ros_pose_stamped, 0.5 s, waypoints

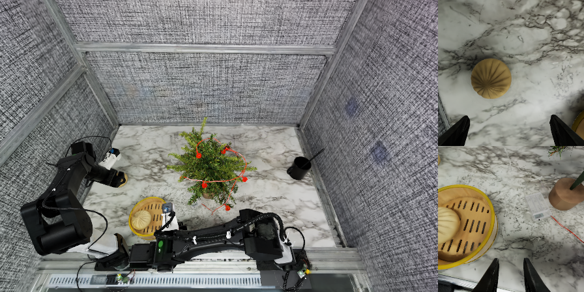R 98 104 121, 72 12 -69, 18 -98 2, 27. L 299 404 109, 34 -7 -94, -28 -96 -3, 89. Camera -138 -51 860, 64 -1 -77, -1 -100 1
right_pose: {position: {x: 0.0980, y: 0.1045, z: 0.1209}, orientation: {x: -0.914, y: -0.084, z: -0.395, w: 0.027}}
right_gripper: {position: 0.0268}
left_pose: {position: {x: 0.2994, y: 0.4039, z: 0.1094}, orientation: {x: 0.974, y: -0.140, z: 0.176, w: 0.009}}
left_gripper: {position: 0.0893}

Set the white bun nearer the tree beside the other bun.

right_gripper: {position: 0.0277}
left_pose: {position: {x: 0.2322, y: 0.2980, z: 0.1090}, orientation: {x: 0.950, y: -0.302, z: 0.078, w: 0.003}}
left_gripper: {position: 0.0903}
